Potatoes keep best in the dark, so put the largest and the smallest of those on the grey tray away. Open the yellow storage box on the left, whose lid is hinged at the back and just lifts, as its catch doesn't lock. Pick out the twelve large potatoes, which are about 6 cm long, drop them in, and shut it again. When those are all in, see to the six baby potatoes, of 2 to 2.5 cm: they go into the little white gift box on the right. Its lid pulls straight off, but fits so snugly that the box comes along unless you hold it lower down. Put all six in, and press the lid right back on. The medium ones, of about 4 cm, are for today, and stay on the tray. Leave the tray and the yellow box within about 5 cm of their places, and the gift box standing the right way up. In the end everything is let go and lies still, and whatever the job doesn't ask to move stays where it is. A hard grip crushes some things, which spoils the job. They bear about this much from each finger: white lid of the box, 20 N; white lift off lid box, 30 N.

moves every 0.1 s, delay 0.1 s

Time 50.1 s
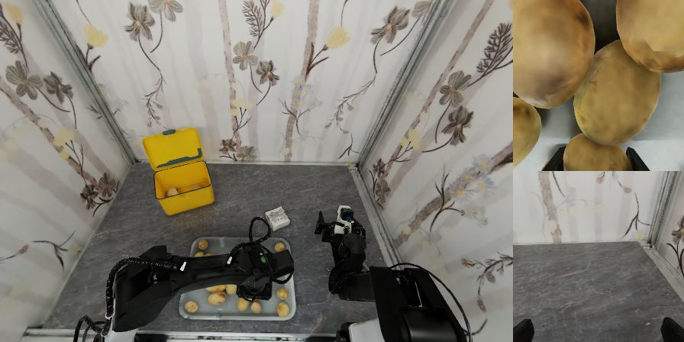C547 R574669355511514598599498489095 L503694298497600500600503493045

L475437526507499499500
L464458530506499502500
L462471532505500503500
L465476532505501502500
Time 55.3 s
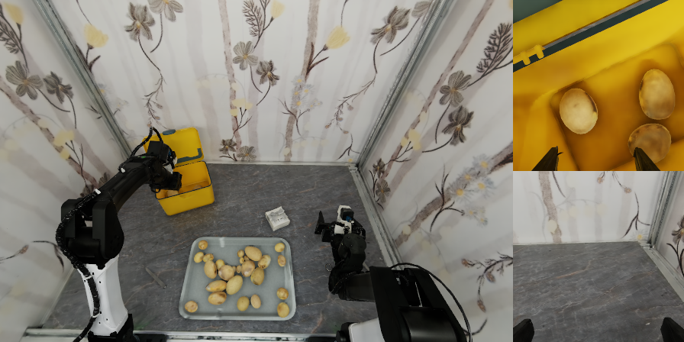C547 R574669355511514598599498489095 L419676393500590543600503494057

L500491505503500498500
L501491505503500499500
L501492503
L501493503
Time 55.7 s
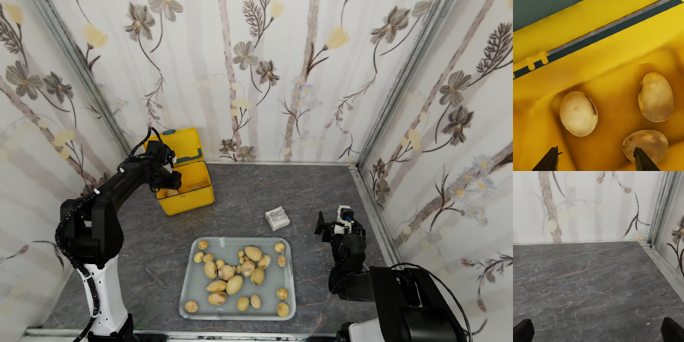C547 R574669355511514598599498489095 L419675393501590544600502494057

L501494502
L501495501
L500496500
L500497500
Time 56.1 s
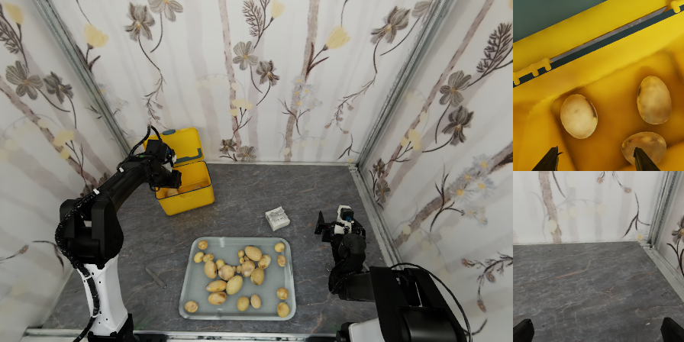C547 R574669355511514598599498489095 L419674394501589545600502494057

L501497500
L500497500
L500498500
L500498499
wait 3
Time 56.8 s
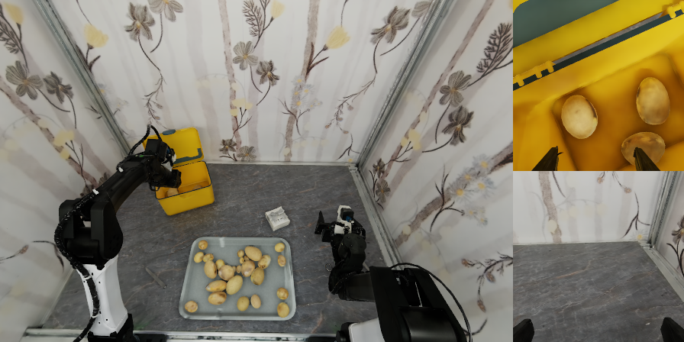C547 R574669355511514598599498489095 L419673394501589546600502494057

L500502499
L500502499
L502489497498499500500
L504476495496498499500
L513469487495496499500
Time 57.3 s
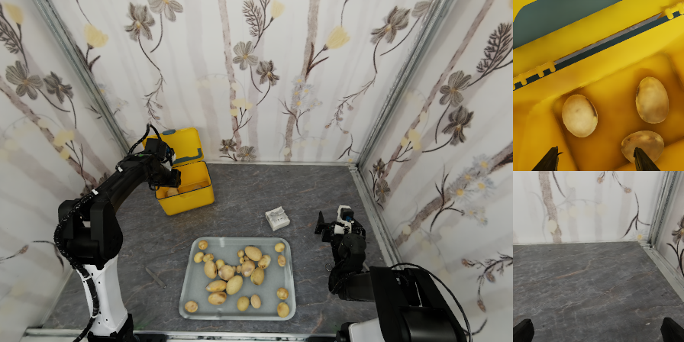C547 R574669355511514598599498489095 L419671394501589546600502494057

L520473477493496499500
L529493464489496499500
L530501460488495500500
L528504461490494500500
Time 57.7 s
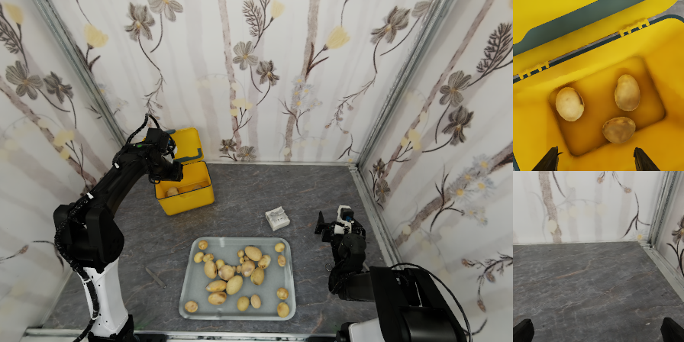C547 R574669355511514598599498489095 L426660390502590544600500495057

L525509460489493500500
L524513460489492501500
L524514462490492501500
L525515462490492501500
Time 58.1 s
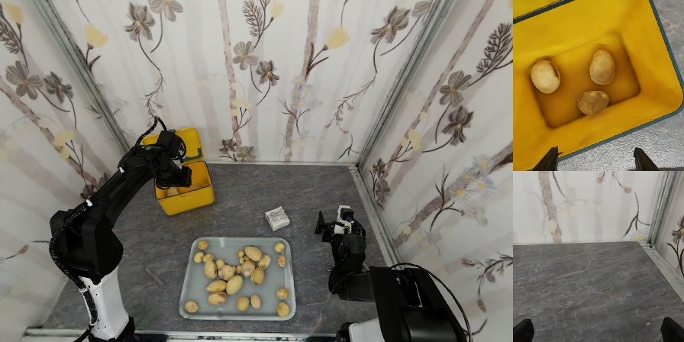C547 R574669355511514598599498489095 L437659380502592539600498499057

L525513462491492501500
L524513463491492502500
L523513463491492502500
L522514463491492502500
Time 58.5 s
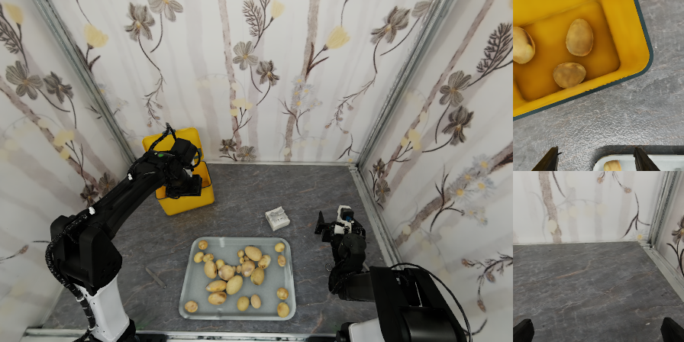C547 R574669355511514598599498489095 L447659369502594533600497502057

L521514463490492502500
L521514462490492503500
L522514463490492503500
L521515461491492503500
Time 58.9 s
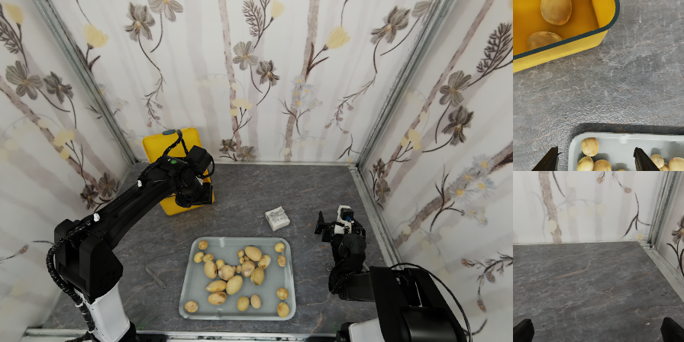C547 R574669355511514598599498489095 L459660358502596527600496506057

L520515461491492504500
L519514462491491504500
L520513463491491504500
L519513463491491504500
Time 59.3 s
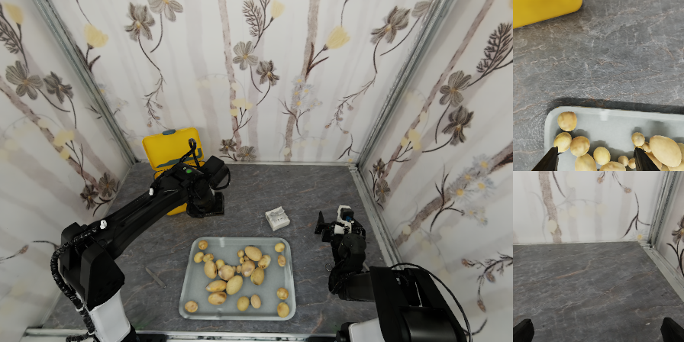C547 R574669355511514598599498489095 L468661349502597523599495510057

L519513464491492504500
L520513464491492504500
L521514464491492504500
L523514465490492504500
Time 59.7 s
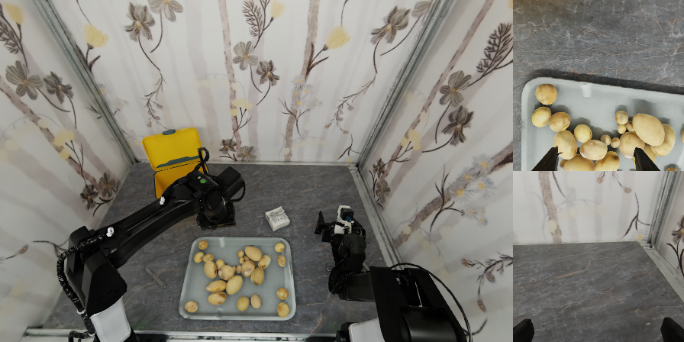C547 R574669355511514598599498489095 L477662339502598519599495514057

L524514466490492504500
L524517466489492504500
L523520465489492505500
L523521464489492506500
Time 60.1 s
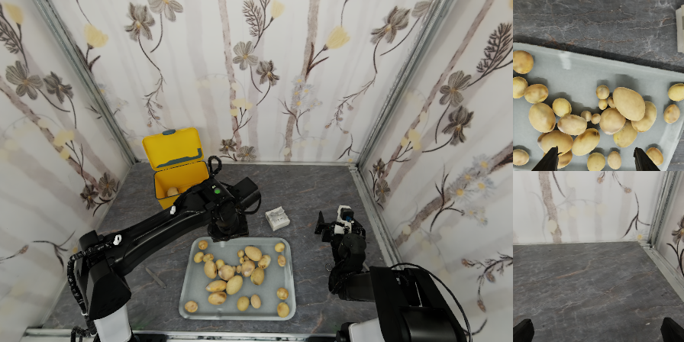C547 R574669355511514598599498489095 L488662328504599514598494519057

L523520465489492506500
L513519475491493506500
L509519478491494507500
L507518479491494507500
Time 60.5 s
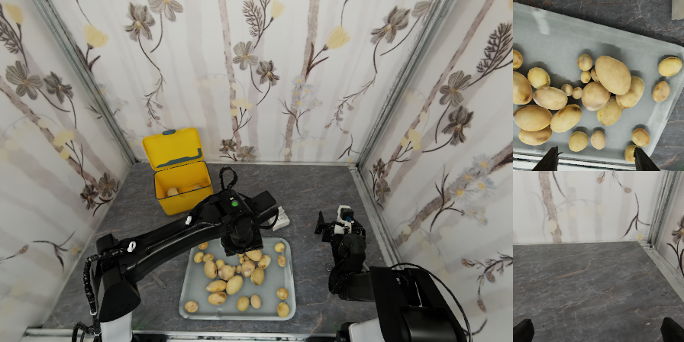C547 R574669355511514598599498489095 L496663320505599509597493522057

L509518480492495507500
L506518481492496507500
L503518482493497508500
L501518486493497508500
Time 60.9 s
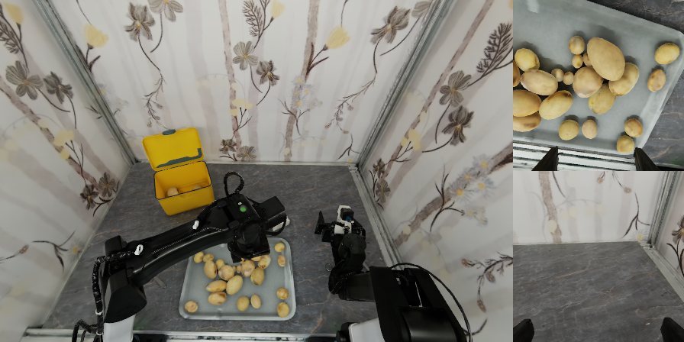C547 R574669355511514598599498489095 L501663315505600506596493526057

L500518487494497508500
L500519487494497508500
L499518487494497508500
L500518488494498508500
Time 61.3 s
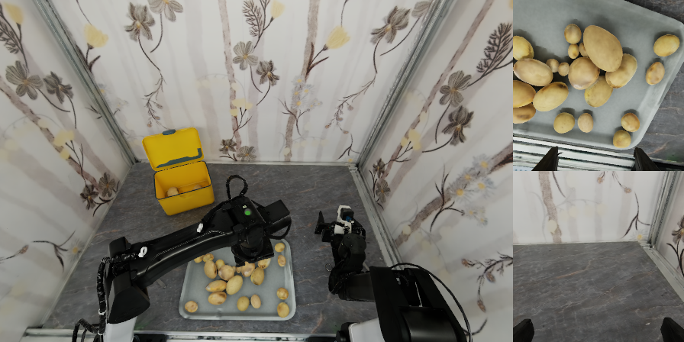C547 R574669355511514598599498489095 L503663313505600505596494527057

L500518488494498508500
L497518490494498508500
L494518492495498508500
L493518494495499509500
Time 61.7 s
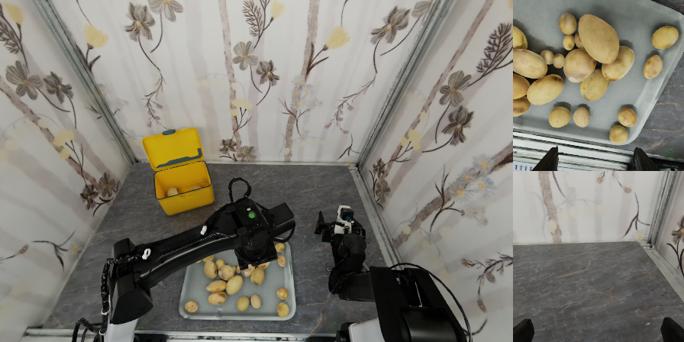C547 R574669355511514598599498489095 L505663311506600503596494528057

L493518495496499509500
L493518495496499509500
L492518495496499508500
L493515495496500507500
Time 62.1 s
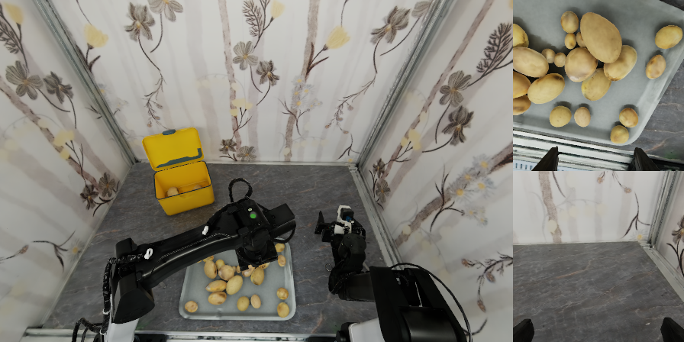C547 R574669355511514598599498489095 L505665310504600502596496529057

L494509497498500505500
L495506497498500504500
L497503498
L498502499
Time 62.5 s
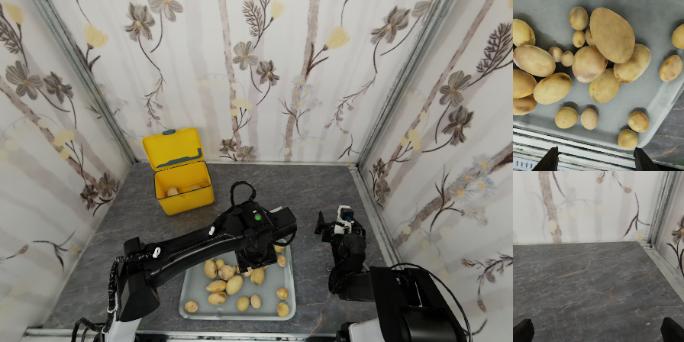C547 R574669355511514598599498489095 L503667309499600499596501529057

hold
hold
hold
L503510502501500499510
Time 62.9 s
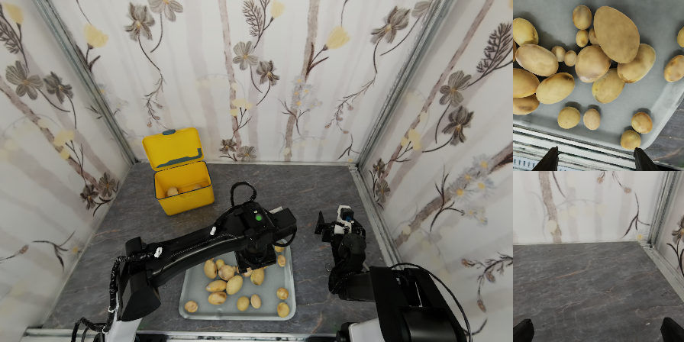C547 R574669355511514598599498489095 L503668309498600499596503529057

L506520502501500499510
L508531503501500499505
L511536504
L512539506
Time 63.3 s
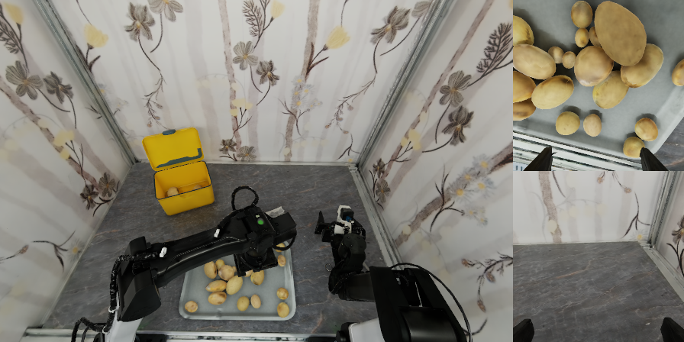C547 R574669355511514598599498489095 L503675309496600498596504529066

L512541506502499497500
L510538506502499497500
L509533506502500497500
L509527506503500497500
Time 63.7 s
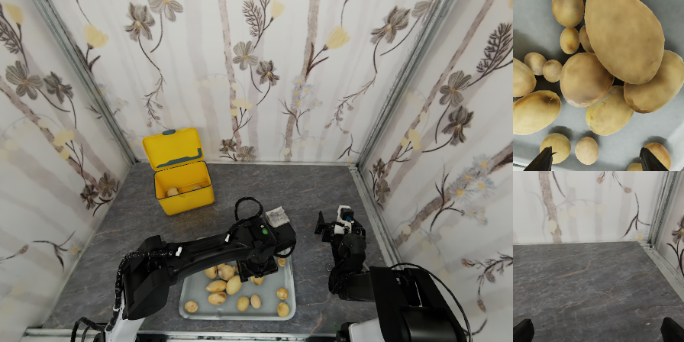C547 R574669355511514598599498489095 L504687309495600497595505530066

L507517505503500497500
L506515504502500497500
L504514504502500498500
L503515504
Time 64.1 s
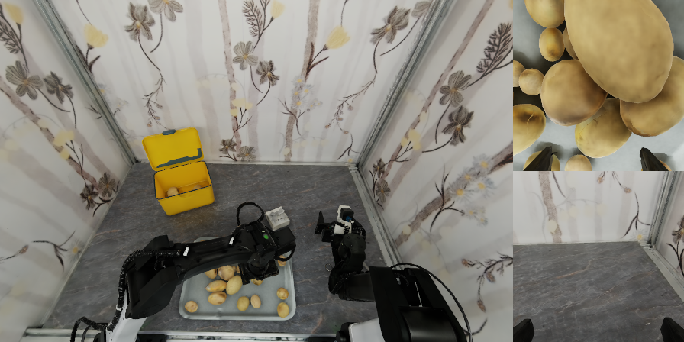C547 R574669355511514598599498489095 L506692309497600498596503529066

L502515503
L501514503
L501513503
L501512503
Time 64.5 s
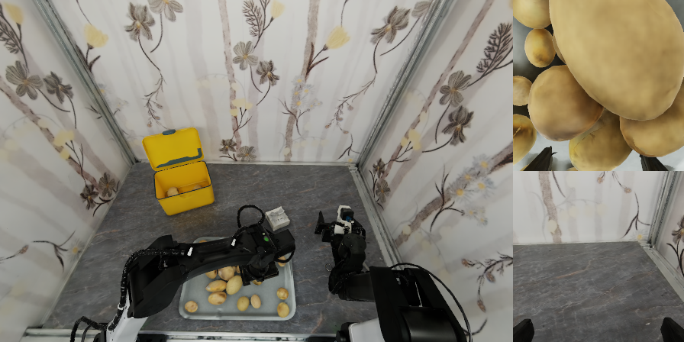C547 R574669355511514598599498489095 L506695309497600498596503529066

L501512503
L500509503
L500507503
L500505503501500499495
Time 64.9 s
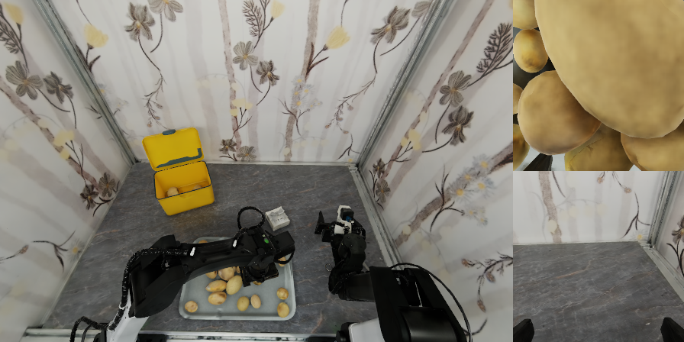C547 R574669355511514598599498489095 L506697309498600498596503529066

L500504502501500500495
L499504502501500500490
L499503502501500500490
L499503502501500500490
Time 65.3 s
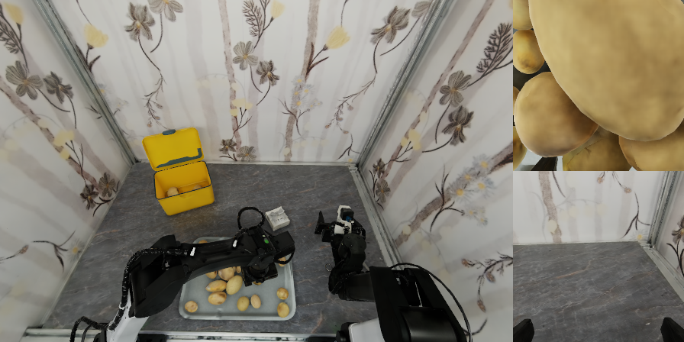C547 R574669355511514598599498489095 L506697309498600499596502529056

L499502502501500500490
L500501502501500500490
L500501501501500500490
L500501501501500500495
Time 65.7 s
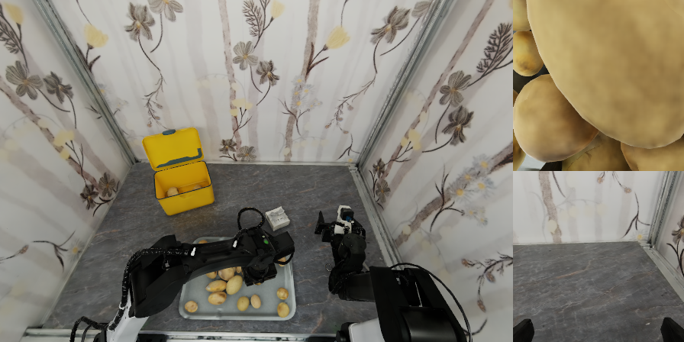C547 R574669355511514598599498489095 L506698309498600499596502529048

L500501502501500500495
L500500501501500500495
L500500501501500500505
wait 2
L500486501
L500471501
L496449507503499499500
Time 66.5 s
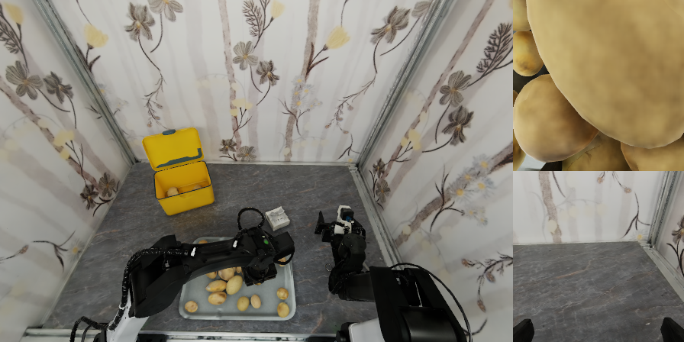C547 R574669355511514598599498489095 L506698310497600499596503529048

L492428512506500498500
L485427519507500497500
L477432526507500497500
L471448531506500498500
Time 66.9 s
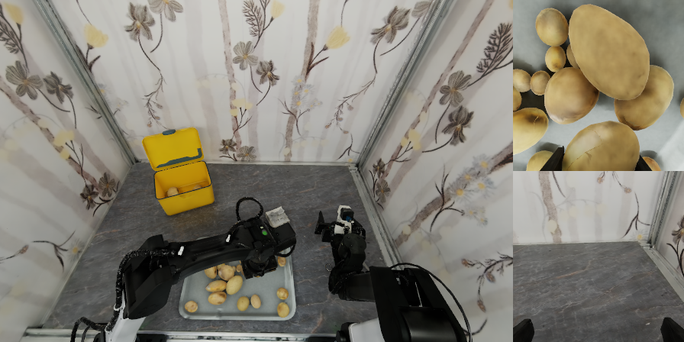C547 R574669355511514598599498489095 L504683315499600506595499530048

L468462532505501499500
L470469531505503499500
L472469531506504497500
L472468531506504497500
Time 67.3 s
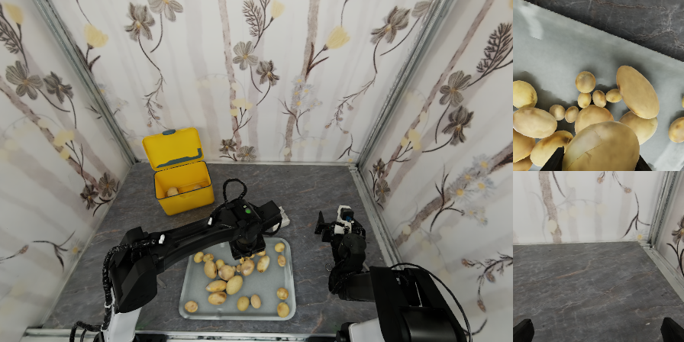C547 R574669355511514598599498489095 L496678326497600509595500532048

L472469531506504496500
L473471531507504496500
L474471532507504496500
L475471532508504496500
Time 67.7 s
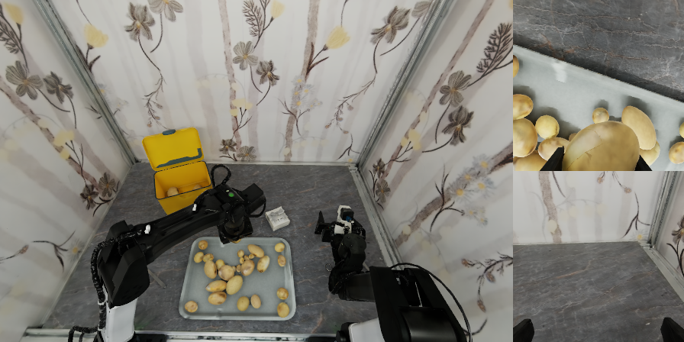C547 R574669355511514598599498489095 L486674337498599513595498533048

L476470533508504496500
L477468535509504495500
L478465536509504495500
L480463538510505494500
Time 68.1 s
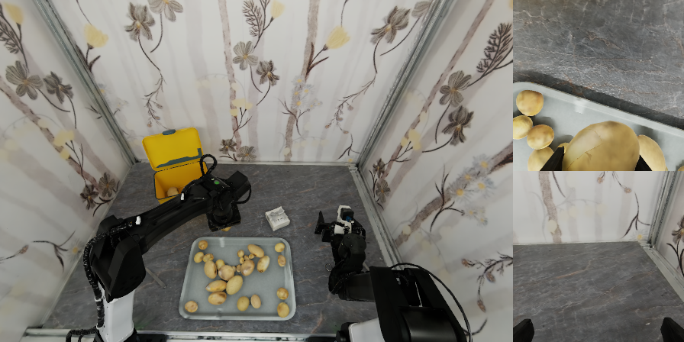C547 R574669355511514598599498489095 L476673347497599516594497533048

L480463539511505495500
L479467537510505495500
L479469537509504496500
L480471538509504496500
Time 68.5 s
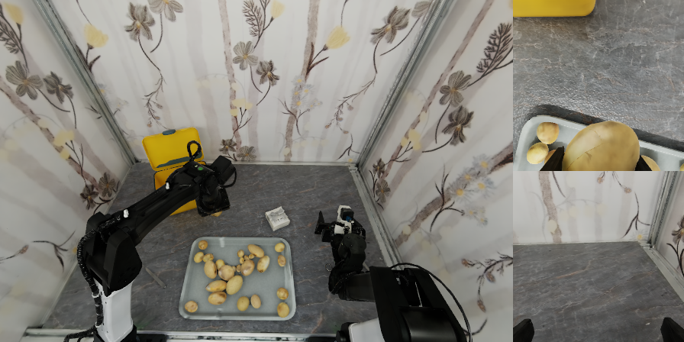C547 R574669355511514598599498489095 L468667358499597523595493532048

L481474538509504496500
L480480537507505497500
L480482537507505497500
L480483539507505496500
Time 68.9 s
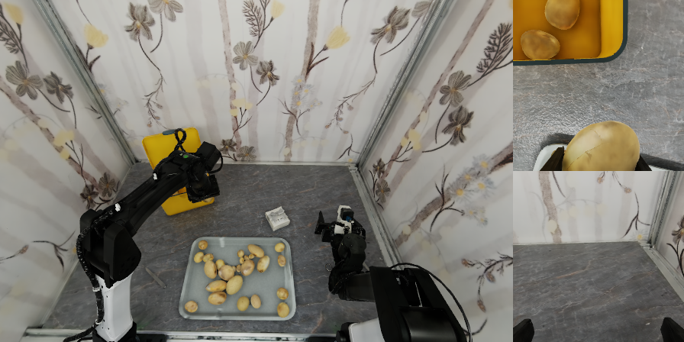C547 R574669355511514598599498489095 L458662372500595530594490532048

L481483538507505495500
L482483538508505495500
L482484538508505495500
L482486539508505495500
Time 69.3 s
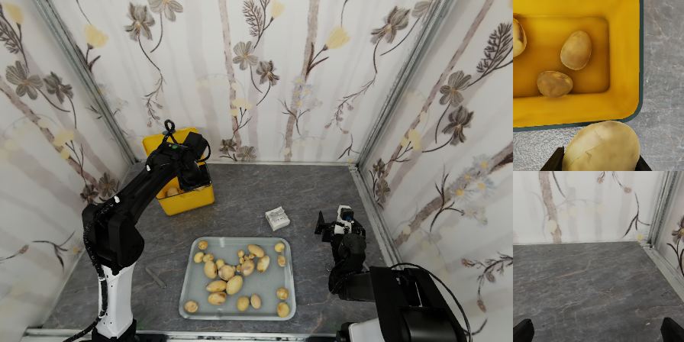C547 R574669355511514598599498489095 L450661382500594533594489531048

L482486540509505495500
L483492539509505495500
L484497537509506495500
L493495528508506496500
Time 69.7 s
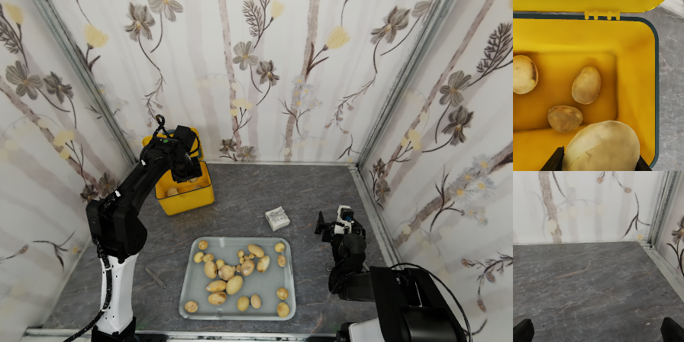C547 R574669355511514598599498489095 L441663393501593537594486531048

L498499523509505496500
L502500520509505495500
L503502519510505495500
L504496517509504495500
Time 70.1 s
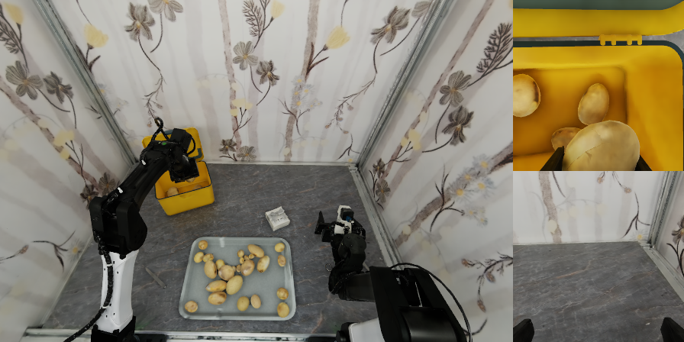C547 R574669355511514598599498489095 L437670397502592538595486529048

L504491516510504495500
L505487515511503495500
L505490511509503495500
L506485510509503495500
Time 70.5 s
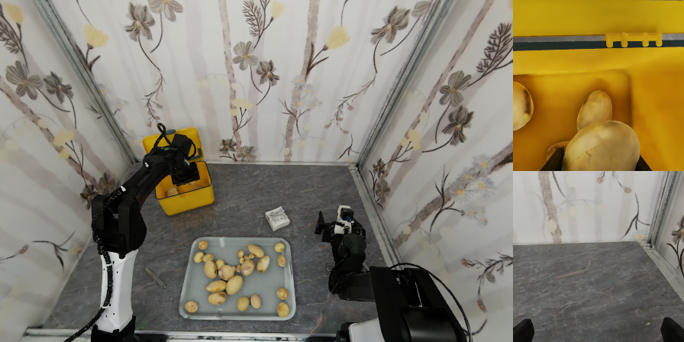C547 R574669355511514598599498489095 L437676399502592539595485529048

L506478512511503495500
L506476512511503495500
L505476511511503495500
L505471511511503495500
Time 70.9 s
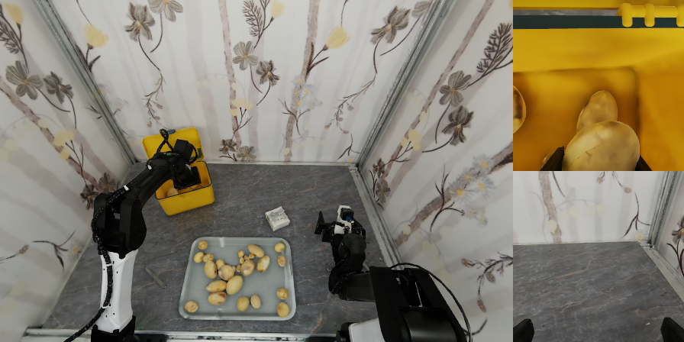C547 R574669355511514598599498489095 L437681399503592539595485529048

L505467511511503495514
L505464511511503495512
L506463510510503496507
L505466508509503496500
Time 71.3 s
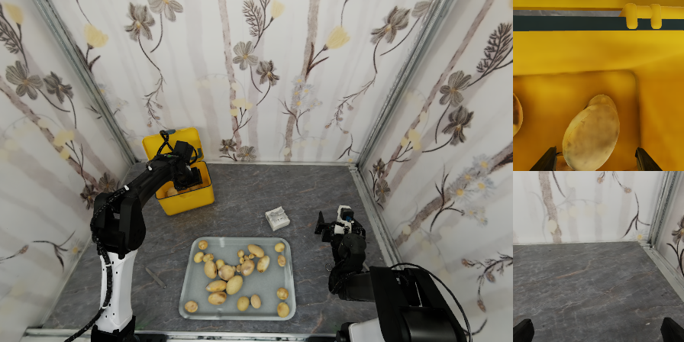C547 R574669355511514598599498489095 L437681400503591541595484528060

L505472506507503497500
L503481505505502497500
L502492504502501498500
L501499503
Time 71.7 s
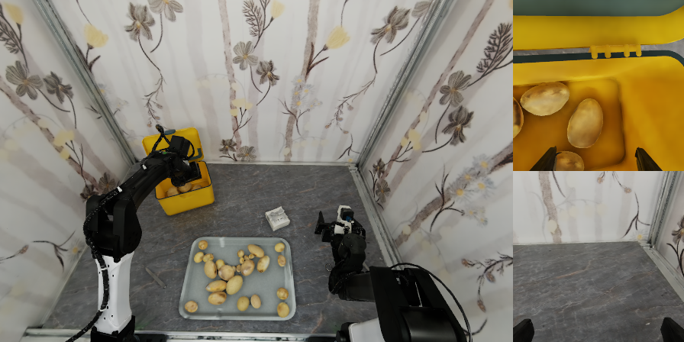C547 R574669355511514598599498489095 L438674401508588547595479524059

L501500502
L500502501
L500505499
L500506499
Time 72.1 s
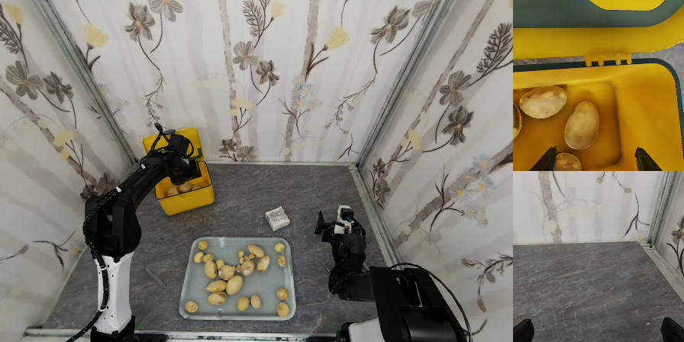C547 R574669355511514598599498489095 L438672402508587549594478524059

L500506498
L500506499
L500506499
L500506499
L500505499
L500505499
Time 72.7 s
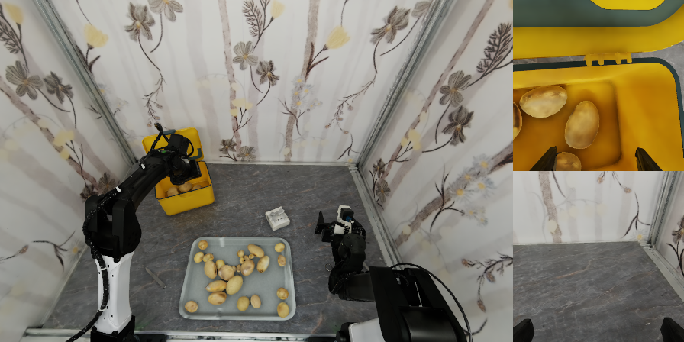C547 R574669355511514598599498489095 L438672402508587548594478524059

L500505500
L500505500
L500504500
hold
hold
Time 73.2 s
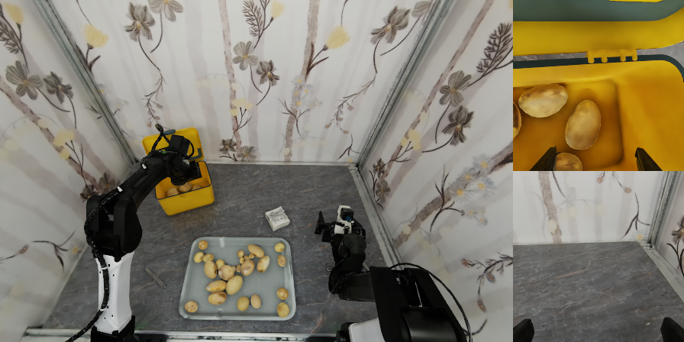C547 R574669355511514598599498489095 L438674402508588547595478524059

hold
L502486498499503501500
L504472495498505502500
L512466486497508503495
L519469475495510504495
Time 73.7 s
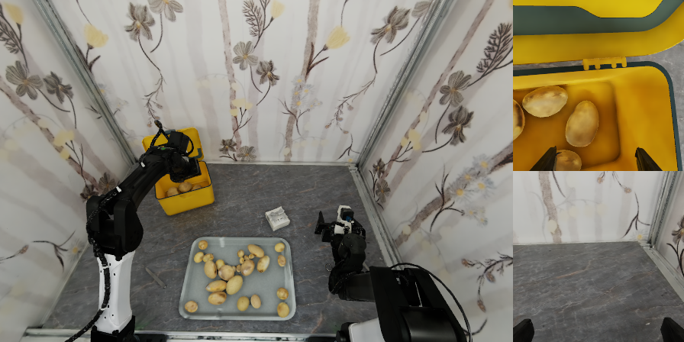C547 R574669355511514598599498489095 L438668402508587548595479523058

L526485462491512504494
L531488457492512504500
L530486457494512503500
L528483457496511503500
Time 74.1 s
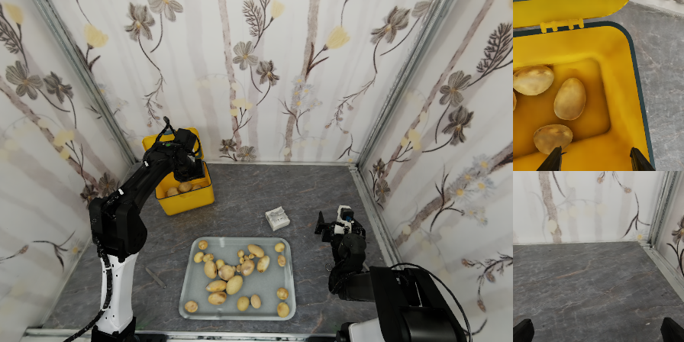C547 R574669355511514598599498489095 L447666394509591539598484514052

L526483460497511503500
L526487460497510503500
L526491460497510503500
L525493460497510504500
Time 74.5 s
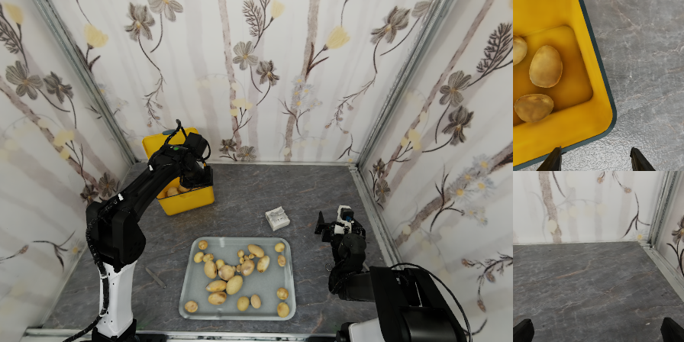C547 R574669355511514598599498489095 L458665381511594533599487503052

L524492461497510504500
L524491461497510504500
L523492461497509503500
L523493460497509503500
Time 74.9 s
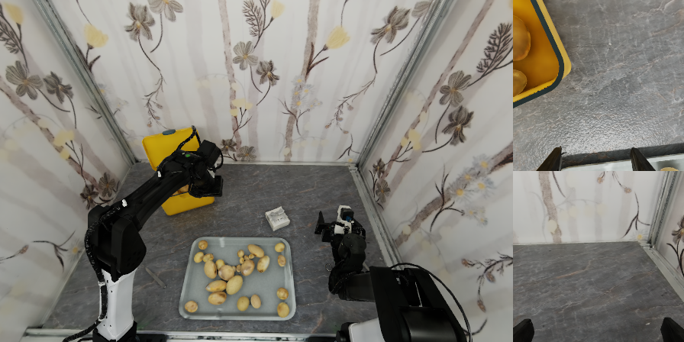C547 R574669355511514598599498489095 L466665372512595528599490494052

L522494460497509503500
L522494460497509504500
L522494460496508504500
L521494460496508504500
